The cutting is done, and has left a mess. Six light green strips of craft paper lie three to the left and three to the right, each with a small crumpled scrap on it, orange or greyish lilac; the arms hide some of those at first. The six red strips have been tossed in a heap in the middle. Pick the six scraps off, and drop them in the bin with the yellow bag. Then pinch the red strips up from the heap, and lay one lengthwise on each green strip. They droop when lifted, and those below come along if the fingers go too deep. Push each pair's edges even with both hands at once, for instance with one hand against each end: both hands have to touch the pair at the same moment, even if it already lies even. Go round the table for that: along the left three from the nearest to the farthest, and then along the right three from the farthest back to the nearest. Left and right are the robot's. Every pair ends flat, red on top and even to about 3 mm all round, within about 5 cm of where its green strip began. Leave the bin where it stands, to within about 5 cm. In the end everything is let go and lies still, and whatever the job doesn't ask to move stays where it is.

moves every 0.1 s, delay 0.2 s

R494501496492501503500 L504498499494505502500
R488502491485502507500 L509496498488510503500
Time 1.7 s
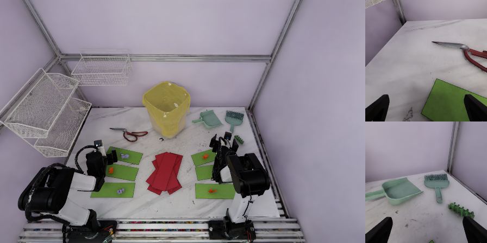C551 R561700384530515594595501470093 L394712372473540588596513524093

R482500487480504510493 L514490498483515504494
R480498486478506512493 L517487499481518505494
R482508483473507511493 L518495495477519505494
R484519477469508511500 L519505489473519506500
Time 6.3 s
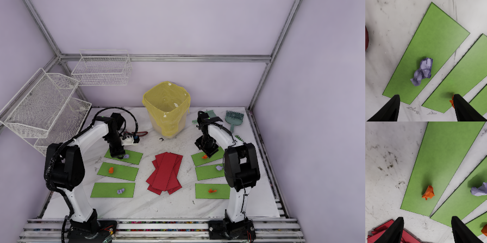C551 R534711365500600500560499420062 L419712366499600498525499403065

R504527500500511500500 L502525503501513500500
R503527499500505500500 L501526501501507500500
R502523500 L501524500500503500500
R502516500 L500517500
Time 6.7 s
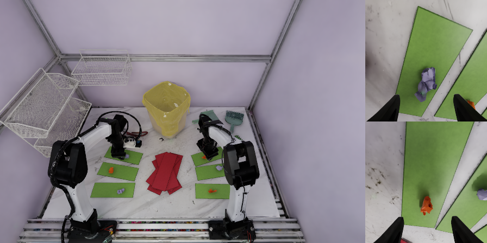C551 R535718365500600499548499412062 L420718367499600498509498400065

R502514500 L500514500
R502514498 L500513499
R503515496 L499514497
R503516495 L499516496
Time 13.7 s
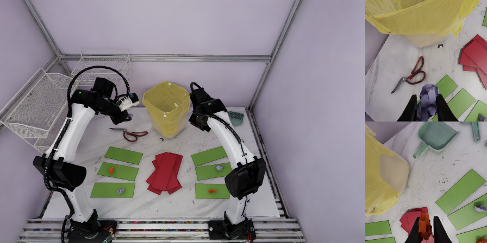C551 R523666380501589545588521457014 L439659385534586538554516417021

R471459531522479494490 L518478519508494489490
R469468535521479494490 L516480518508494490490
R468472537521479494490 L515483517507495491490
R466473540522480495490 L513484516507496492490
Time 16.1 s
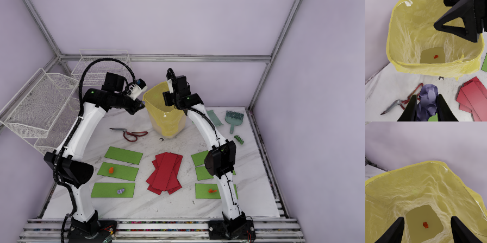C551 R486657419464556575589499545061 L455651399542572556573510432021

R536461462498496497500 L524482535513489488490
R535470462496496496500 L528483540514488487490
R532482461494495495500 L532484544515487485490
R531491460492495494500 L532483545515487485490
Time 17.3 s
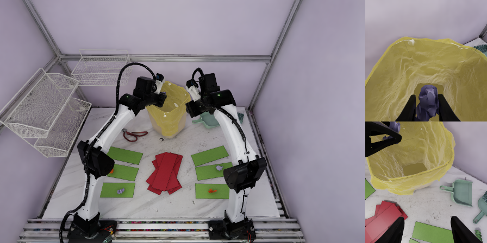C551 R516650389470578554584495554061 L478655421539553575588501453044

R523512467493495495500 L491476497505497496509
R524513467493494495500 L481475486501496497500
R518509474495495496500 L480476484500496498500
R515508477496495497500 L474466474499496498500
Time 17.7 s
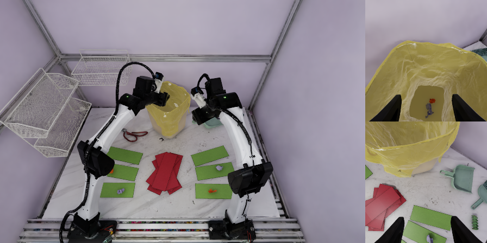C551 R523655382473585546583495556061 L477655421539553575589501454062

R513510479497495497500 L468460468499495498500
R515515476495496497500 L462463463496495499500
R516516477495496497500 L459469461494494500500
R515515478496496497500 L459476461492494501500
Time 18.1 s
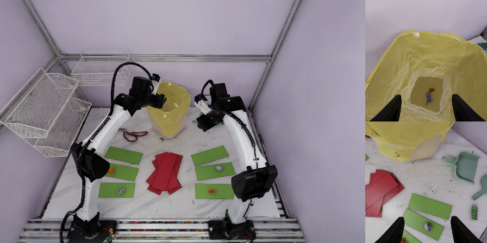C551 R529662375477590538580496560061 L471652413536559573590499456062

R514516479496496497500 L461486459490495502500
R513516480496496497500 L461492459489495502500
R513516483497497497500 L461496457488495502500
R512517484497497496500 L461496457489495502500
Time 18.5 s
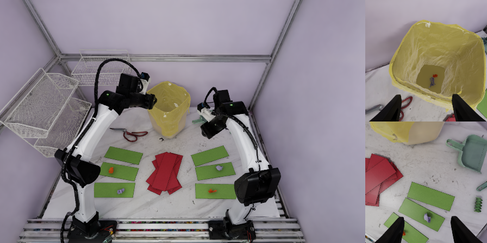C551 R533668370479593531578497562061 L462648404531565569592498461062

R512517485498497496500 L463499457489495502500
R512516487499497496500 L464503457488495502500
R513515488499498496500 L466506458488495501500
R513514489499498496500 L467511460488495501500
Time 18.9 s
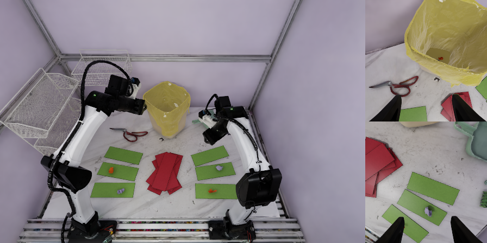C551 R536675365482595524577498564061 L450649394525575562594497466062

R513514489499498497500 L469514460488495501500
R512515489499498497500 L470515461488496501500
R512515489499498497500 L472518463489496501500
R511514489499497496500 L473521465489496501500
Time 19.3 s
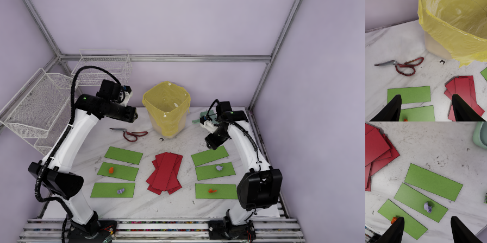C551 R540682361485597519575499566061 L439656382518584550596497472062

R511513489499498496500 L475523466489496501500
R511513489499498496500 L477525468490496501500
R511513489499498497500 L478527470491496501500
R511512489499498497500 L479528471491496501500
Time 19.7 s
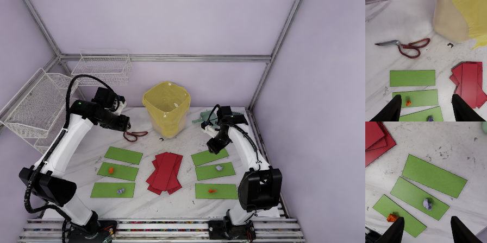C551 R542687358488598515574499567061 L432664374513590541597496477062

R510512489498498497500 L480528474492496501500
R509511490498498497500 L481528477493496501500
R509511489498498497500 L482529478493497501500
R509512489498499497500 L482529479493497501500
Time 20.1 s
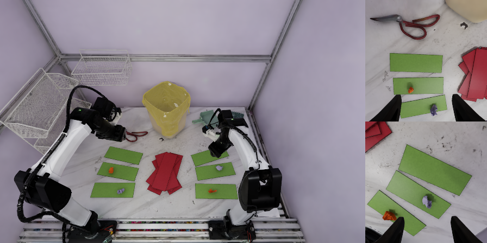C551 R545692356490599512573499568061 L425677364508596527598497482062

R509512489498499497500 L482530479493496501500
R509511489498499497500 L482531479493497501500
R508509490499499498500 L482531478493497501500
R508509490499499498500 L481531478493497502500
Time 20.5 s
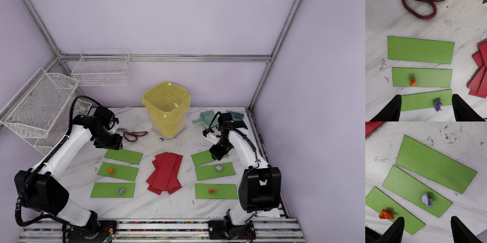C551 R547696354492599509572499569061 L419689358504599516599498487062

R507508490499499498500 L482530479494498502500
R506505491 L487519484496499501500
R509510488498498497500 L488516486497499501500
R511514486497498496500 L489514488498499501500
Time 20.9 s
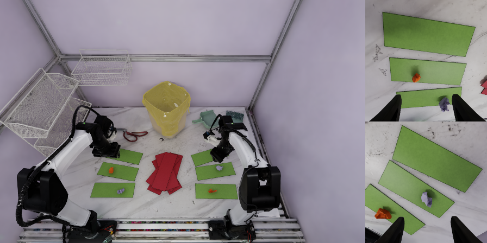C551 R548699353494600507572500570061 L415698353503600508600498491062

R512517484496498496500 L488517485496499502500
R511516485496498496500 L489515485496499502500
R510513488497499497500 L490511487497499501500
R509511489497499497500 L491510488497499501500
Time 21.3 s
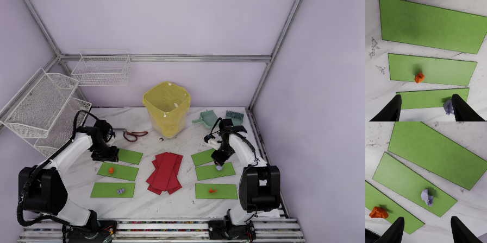C551 R551704350497600503571500571061 L412704350501600504600499492062

R508510489497499498500 L492510488497500501500
R507510489497499498500 L493509488496500501500
R506511488496499498500 L493510487496500501500
R506511488496499498500 L492510487496500502500
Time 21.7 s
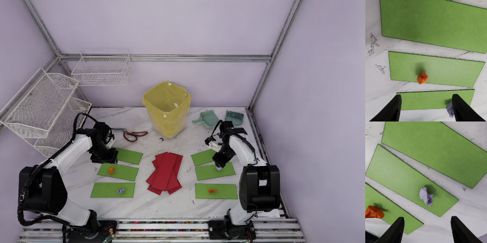C551 R553706349498600503570499571061 L410707349501600502600499493062

R505509489496499498500 L493510487496500501500
R505508490497499498500 L494507489496500501500
R504506490497500499500 L495505490497500501500
R503506490497500499500 L496504490497500501500
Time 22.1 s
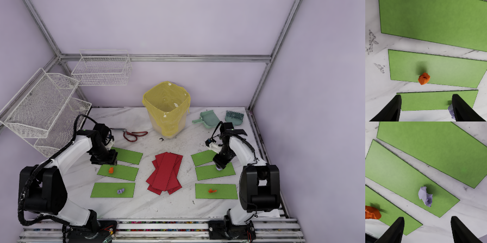C551 R554708348500600502569499572061 L409708348501600502600500494062

R503505490497500499500 L496504490497500501500
R503505490497500499500 L496505490496500501500
R502503492 L497503491497500501500
R502500495 L498501493
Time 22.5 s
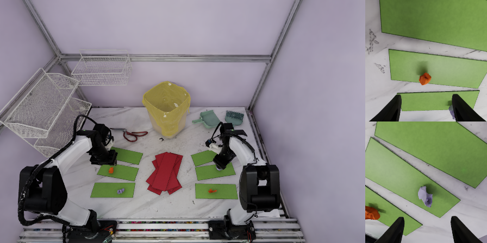C551 R554709348500600501569499572061 L409709347500600501600500494062

R501499497 L499501494
R500499497 L499499496
R500499497 L500498498
R500498498 L500498500
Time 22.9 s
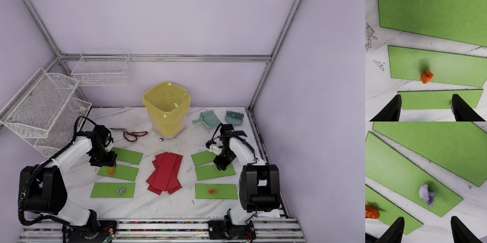C551 R554709347501600500569499572061 L408710346499600499600501494062

R500498499 L500498501
L500498501
L500498501
hold
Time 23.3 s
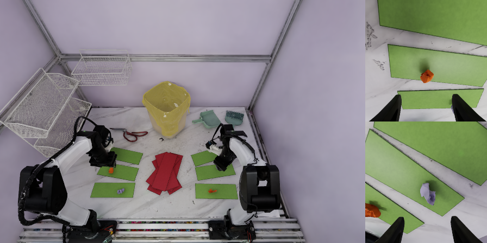C551 R554709346501600500569500572061 L408710346499600499600501494062

hold
hold
hold
R499504502500493500500 L500508499500504500500
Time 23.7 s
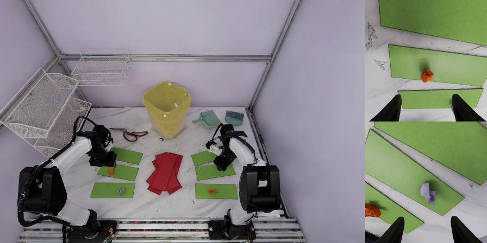C551 R554709346501600500569500572061 L408709346499600499600501494062

R499509503500487500500 L500516497500508500500
R498513504500482500500 L500521495500508500500
R498517505500479500500 L501521498501507500500
R498523506499481500500 L501517503502505499500
R498528506499485500500 L501514506503503499500
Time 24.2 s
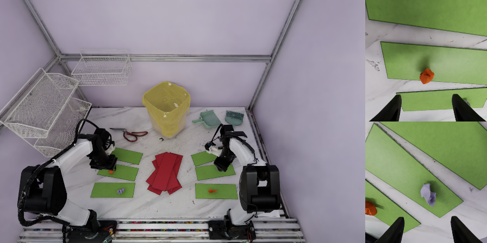C551 R555710346501600500559499581061 L408714342499600496599500488062

R498526505499490500500 L501511506502502500500
R498523504500494500500 L501514504
R498520505500496500500 L501516503
R498520505 L501518502
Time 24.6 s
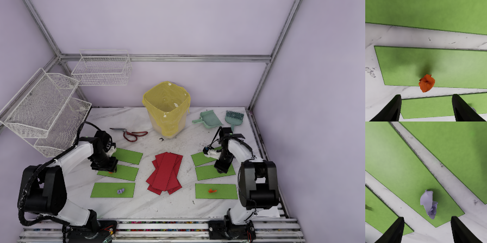C551 R555716346501600499550500587061 L408717343499600499599500486062

R498519503 L501518502
R498518502 L501518503
R498517502 L501517502
R498518502 L501517502
